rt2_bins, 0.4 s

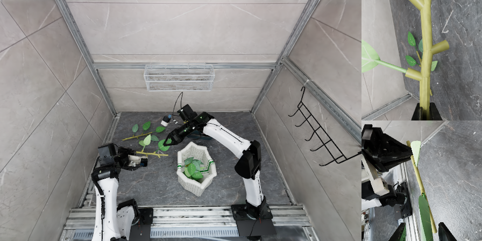R 284 126 255, -22 79 -57, 74 -24 -63, 37. L 259 303 208, 71 -26 -65, -63 15 -76, 9. Camera -127 77 902, 65 -3 -76, -4 -100 1

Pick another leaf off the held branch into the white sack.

0 128 128 128 127 129 127 255 128 128 128 128 128 128 255
